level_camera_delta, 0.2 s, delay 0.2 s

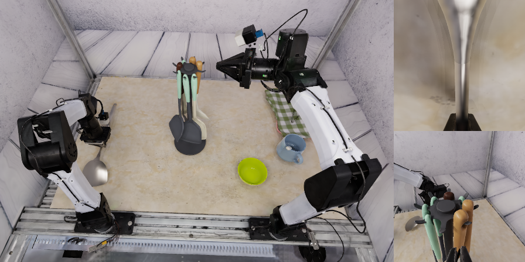R 77 405 496, -95 14 28, 28 1 96, 0. L -387 795 459, -2 100 -2, 100 1 -4, 8. Camera 825, 1 83 56, 100 -2 0

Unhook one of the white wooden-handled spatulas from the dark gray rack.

R499504500497499499500 L504508484492499498516
